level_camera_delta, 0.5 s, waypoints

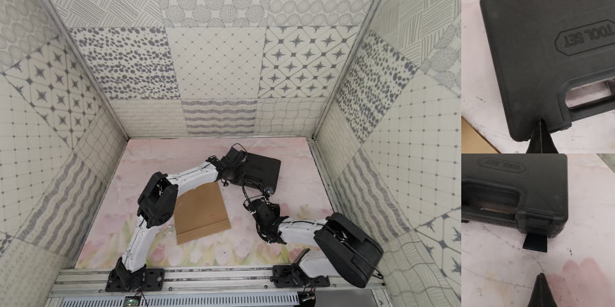R 166 820 388, 18 58 79, 98 -10 -16, 0. L 28 795 522, 29 85 44, 83 0 -56, 0. Camera 874, 0 77 64, 100 0 0

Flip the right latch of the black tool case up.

R494522509522505506500 L504486505508503495500
